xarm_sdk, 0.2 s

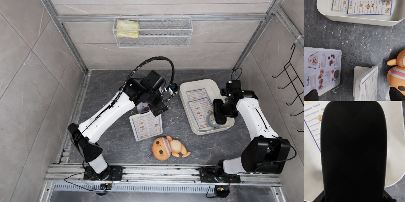R 292 -325 152, 18 -1 -98, -7 -100 0, 61. L 289 7 280, 32 -39 -86, -91 -39 -16, 91. Camera -104 28 932, 52 3 -85, 2 -100 -2
right.set_servo_cartesian([292.3, -324.8, 152.0, 179.9, -10.3, -4.1])
right.set_gripper_position(548)
left.set_servo_cartesian([289.4, 6.7, 279.7, -169.4, -28.4, -71.7])
left.set_gripper_position(826)

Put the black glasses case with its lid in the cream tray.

right.set_servo_cartesian([329.1, -318.9, 153.7, 179.8, -12.4, -1.2])
right.set_gripper_position(174)
left.set_servo_cartesian([289.5, 6.6, 279.4, -169.5, -28.3, -71.6])
left.set_gripper_position(835)
